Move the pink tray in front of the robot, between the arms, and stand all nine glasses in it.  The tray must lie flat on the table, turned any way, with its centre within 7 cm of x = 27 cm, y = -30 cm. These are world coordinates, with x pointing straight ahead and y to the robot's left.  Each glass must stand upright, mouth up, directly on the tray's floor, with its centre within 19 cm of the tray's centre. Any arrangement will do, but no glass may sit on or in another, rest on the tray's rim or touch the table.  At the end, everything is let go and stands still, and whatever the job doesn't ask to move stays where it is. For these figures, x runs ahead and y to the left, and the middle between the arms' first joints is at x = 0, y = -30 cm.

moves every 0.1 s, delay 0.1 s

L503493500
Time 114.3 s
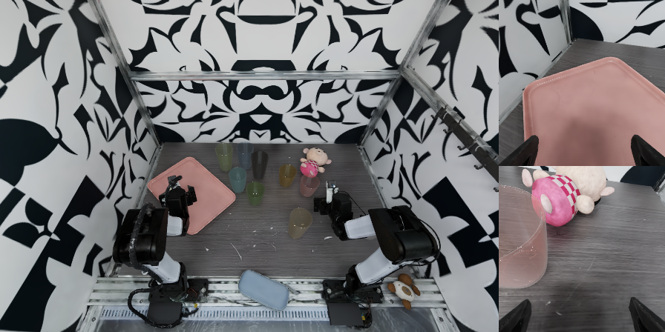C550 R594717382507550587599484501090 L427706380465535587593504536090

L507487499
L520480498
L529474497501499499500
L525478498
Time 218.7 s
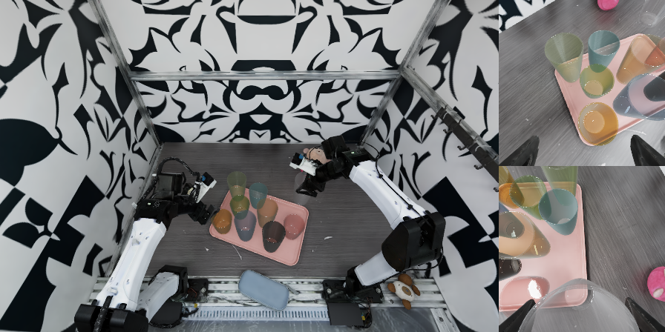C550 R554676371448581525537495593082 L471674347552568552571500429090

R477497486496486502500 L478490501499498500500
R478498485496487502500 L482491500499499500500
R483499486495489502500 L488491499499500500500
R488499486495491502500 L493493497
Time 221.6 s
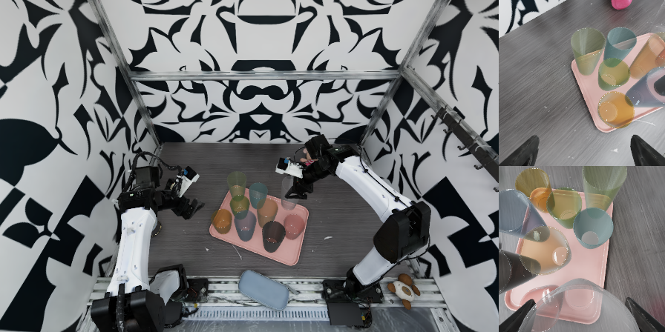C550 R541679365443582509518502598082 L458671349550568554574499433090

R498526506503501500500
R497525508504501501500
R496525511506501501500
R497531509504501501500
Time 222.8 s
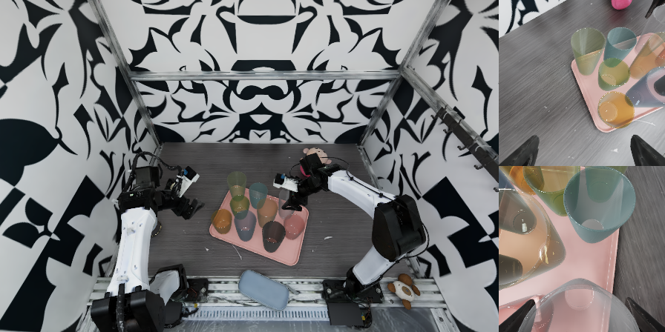C550 R540698366442581510518501598082 L458671349550568554574499433090

R500502504
R500503503501501499514
R500502502501501499510
R501501502501501499507
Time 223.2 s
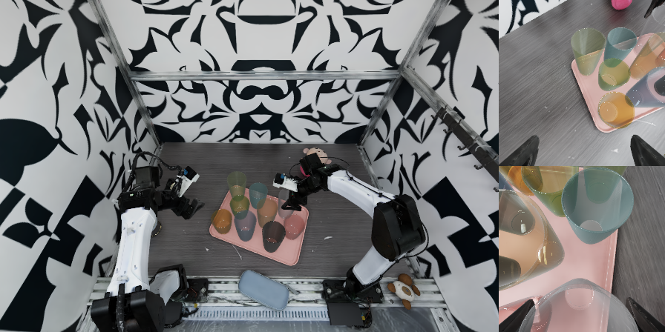C550 R540698366442581511518499598089 L458671350550568554574499433090

R501502500
R502502500
R502502499
R504496499
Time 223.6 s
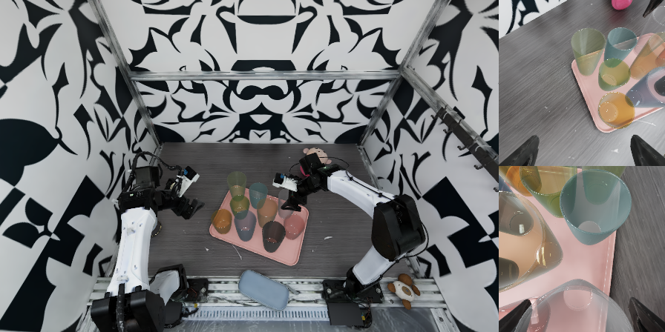C550 R540699367442581512518499598089 L458671350550568554574499433090

R506490498
R509481497
R511472497
R512462496
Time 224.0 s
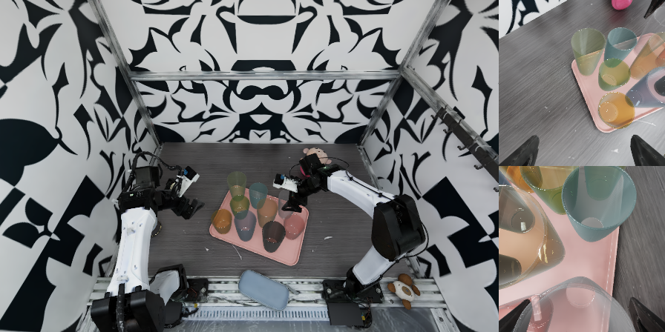C550 R541698365444582509519502598089 L458671350550568554574499433090

R513455496
R522452486
R530452477
R535460472
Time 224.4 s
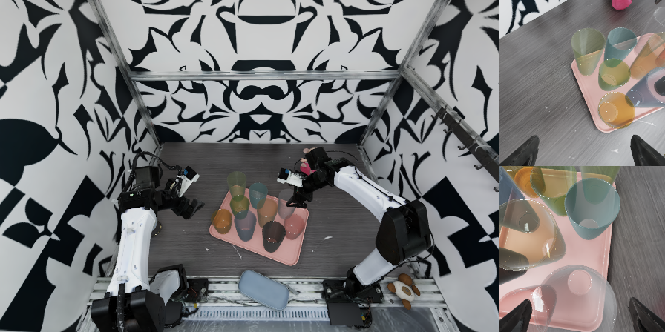C550 R545689365444582512520500598089 L458671350550568554574499433090

R532468472500497501500
R525477474499496502500
R518482477498495502500
R514484480499496503500
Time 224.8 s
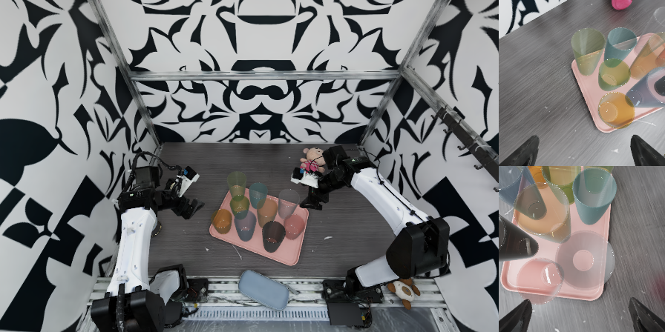C550 R556682359446583513522499598089 L458671350550568554574499433090

R509485483500496503500
R507485485500496504500
R506486486500496504500
R506487486500497504500
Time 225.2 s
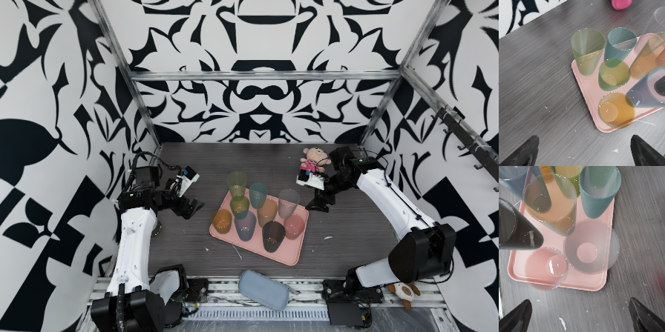C550 R560680356446583512520499598089 L458671350550568554574499433090

R506487487500497504500
R506486486501497504500
R505487487500497504500
R503489488500498504500
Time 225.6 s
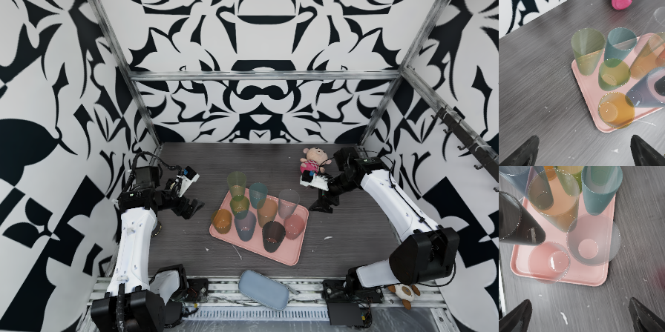C550 R562679355446583512520499598089 L458671350550568554574499433090

R500490489500498504500
R498490490500498504500
R498491491499498504500
R498492491499498504500
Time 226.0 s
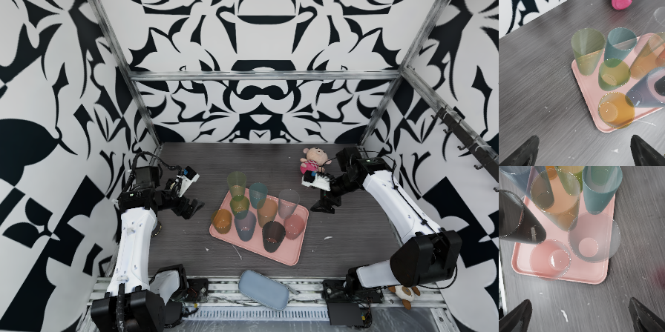C550 R563679354446583512520498598089 L458671350550568554574499433090

R498492491499498504500
R498492493500498503500
R499494495
R499497498
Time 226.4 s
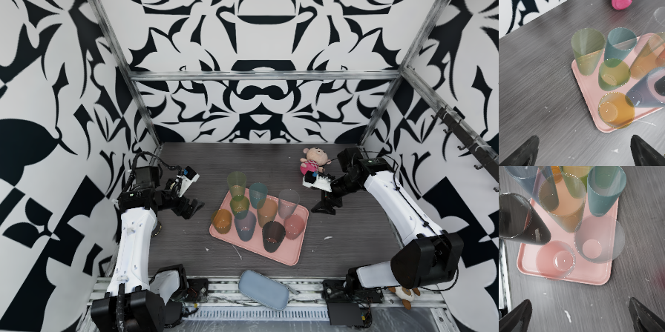C550 R562677352444582511518500598089 L458671350550568554574499433090

hold
R500499502
R500499502
R500499502
R500499502
R500499502
hold
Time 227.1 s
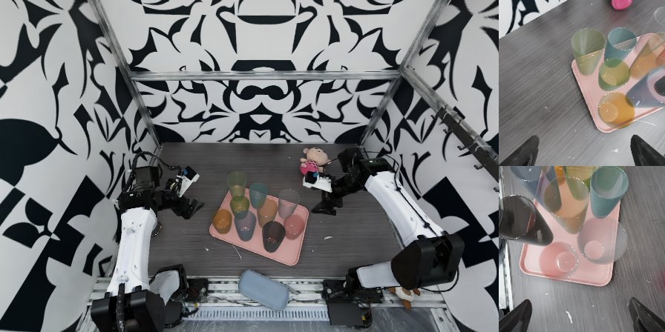C550 R562677352443582510518500598089 L458671350550568554574499433090

hold
hold
hold
hold
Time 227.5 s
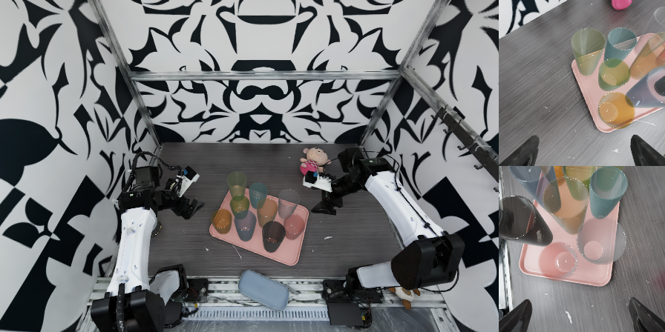C550 R562676352443581511518500598089 L458671350550568554574499433090

hold
hold
hold
hold
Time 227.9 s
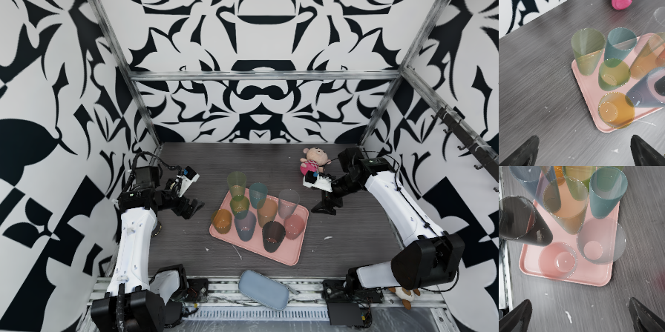C550 R562676352443581511518500598089 L458671350550568554574499433090

hold
hold
hold
hold
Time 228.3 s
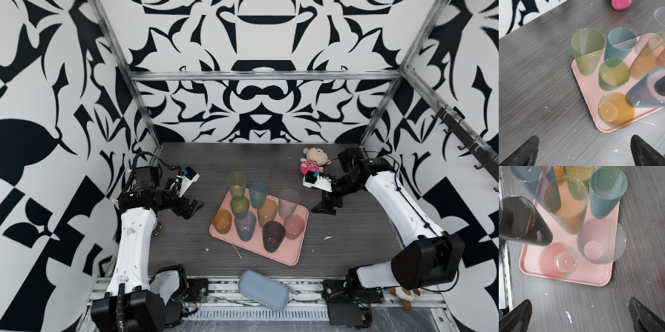C550 R562676352443581511518500598089 L458671350550568554574499433090

done
